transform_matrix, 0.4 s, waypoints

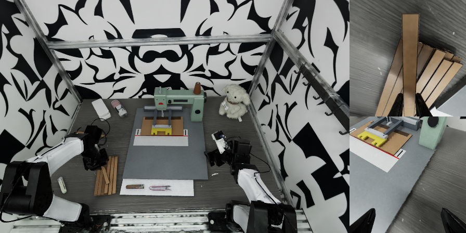R 295 -261 105, 71 39 -59, 48 -88 0, 89. L 242 284 56, 3 -1 -100, 46 -89 2, 15. Camera -132 -77 875, 64 0 -77, -2 -100 -2
right matrix: 0.514 0.484 0.708 0.295 0.280 -0.875 0.395 -0.261 0.811 -0.004 -0.585 0.105; gripper: 0.089
left matrix: 0.887 0.462 0.029 0.242 0.462 -0.887 -0.007 0.284 0.023 0.020 -1.000 0.056; gripper: 0.015

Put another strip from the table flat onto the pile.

right matrix: 0.512 0.484 0.709 0.295 0.280 -0.875 0.395 -0.261 0.812 -0.003 -0.584 0.105; gripper: 0.090
left matrix: 0.972 0.168 0.163 0.224 0.173 -0.985 -0.018 0.283 0.158 0.046 -0.986 0.068; gripper: 0.011
